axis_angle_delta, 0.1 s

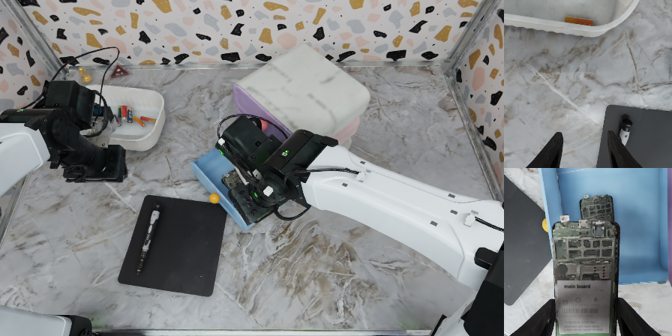R 266 1 122, 25 19 -95, 58 -81 -1, 56. L 330 305 103, 25 0 -97, 1 -100 0, 44. Camera 7 -5 697, 50 3 -87, 3 -100 -2

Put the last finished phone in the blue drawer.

right position: 4.7 2.4 0.1; rotation: 0.18 -0.35 0.92 6.9; gripper: 4.6
left position: 0.0 0.0 0.0; gripper: 4.3
